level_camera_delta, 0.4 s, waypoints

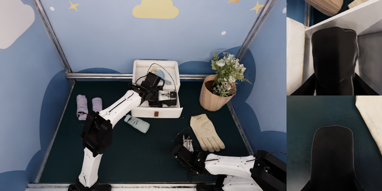R 240 866 318, 5 78 63, 100 -2 -5, 50. L 113 684 550, 54 72 43, -2 53 -85, 62. Camera 885, 1 77 64, 100 -1 0

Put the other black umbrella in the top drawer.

R497498501501500502457 L498502497499500501501
